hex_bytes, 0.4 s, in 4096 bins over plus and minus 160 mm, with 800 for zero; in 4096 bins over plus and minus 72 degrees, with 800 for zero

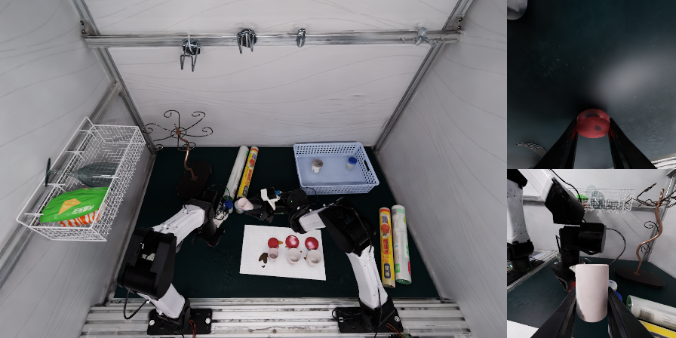R -27 762 423, -99 -10 -8, -7 -6 100, 36. L -168 884 348, 2 100 1, 86 -2 -50, 41. Camera 905, -1 78 62, 100 1 0

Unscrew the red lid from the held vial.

800800800800800800C247FA7FC8038047FB801A36
